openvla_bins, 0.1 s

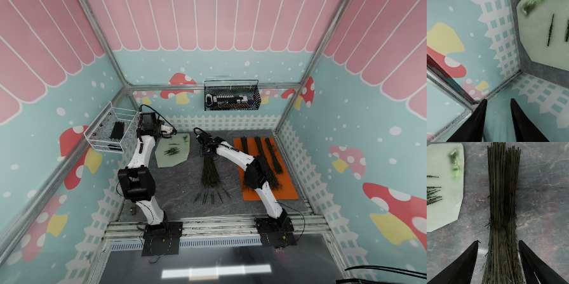R -40 75 941, -15 21 96, 99 -2 16, 65. L -346 -108 878, -18 -30 94, -30 92 25, 39. Camera 884, 2 -65 -76

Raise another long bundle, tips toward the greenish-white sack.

128 129 130 128 128 128 180 128 128 128 128 128 128 106
